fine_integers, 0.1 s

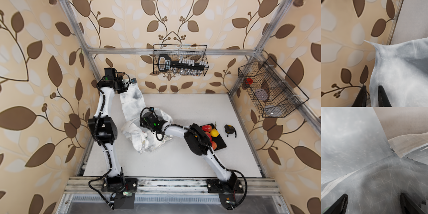R 424 187 35, 63 47 -62, 21 -87 -44, 72. L 576 307 262, 73 -28 -62, -68 -25 -69, 15. Camera -122 69 890, 62 0 -78, 1 -100 0
42397,18735,3488,-24452,-412,-9667,7185,57562,30744,26237,-19490,17015,-11720,1476

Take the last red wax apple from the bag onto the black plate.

42498,18343,2922,-23997,1566,-8773,9242,57583,31574,24834,-19663,17269,-11535,0
